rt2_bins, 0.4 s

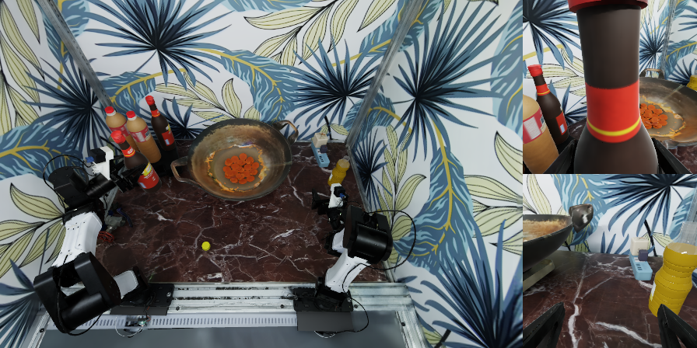R 372 -336 129, 98 20 -5, 20 -98 -2, 86. L 337 329 308, 81 -59 -2, -59 -81 -2, 66. Camera -128 -67 902, 59 -2 -81, 2 -100 4

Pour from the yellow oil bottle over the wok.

0 146 95 118 127 130 103 18 155 154 128 128 130 153 185
